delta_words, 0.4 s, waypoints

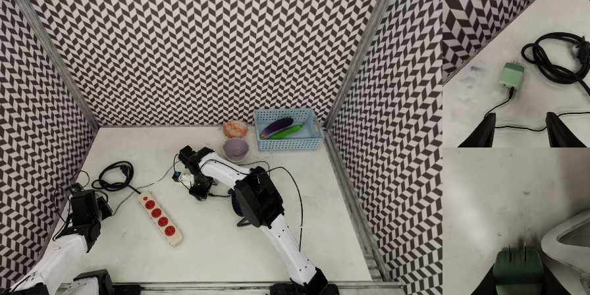R -88 860 468, -8 100 3, 31 0 95, 40. L -460 791 381, -42 65 64, 82 -3 58, 57. Camera 875, -1 77 64, 100 1 0

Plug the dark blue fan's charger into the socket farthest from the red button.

R up 1 tipaway 0 close 40 L right 59 up 38 near 19 cw 4 tipright 9 open 1
